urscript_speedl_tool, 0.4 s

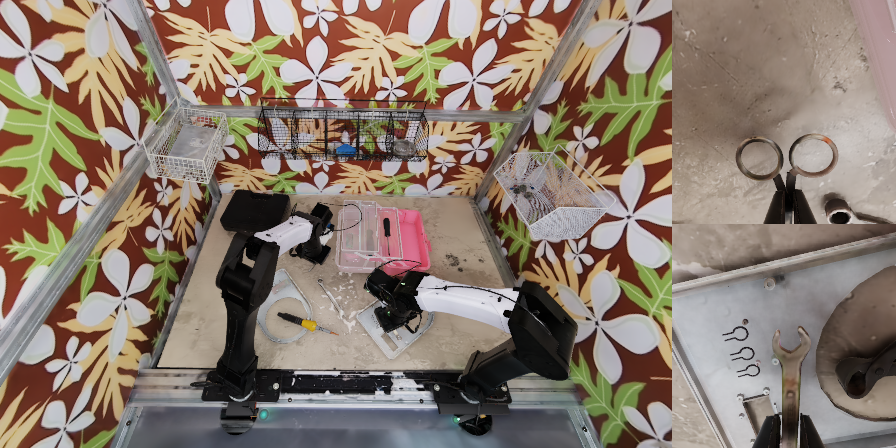R 173 811 291, -1 100 6, 91 -1 41, 10. L -59 817 505, 6 99 12, 87 0 -50, 7. Camera 865, 1 77 63, 100 -1 0

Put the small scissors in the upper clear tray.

speedl(in_tool([0.137, 0.136, -0.141, 0.09, -0.02, 0.32]), a=5) # right
rq_move(255) # right
speedl(in_tool([0.058, 0.024, -0.193, -0.06, 0.05, -0.09]), a=5) # left
rq_move(255) # left
